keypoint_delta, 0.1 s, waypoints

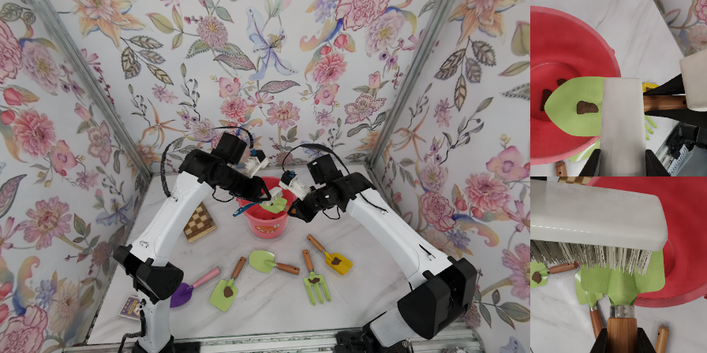R 69 589 394, -54 80 26, 60 15 79, 21. L -22 529 409, 61 77 17, 72 -45 -53, 33. Camera 822, -2 73 68, 100 3 0

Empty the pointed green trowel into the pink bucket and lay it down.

R500499503512501521486494487 L500508497474518509522488473
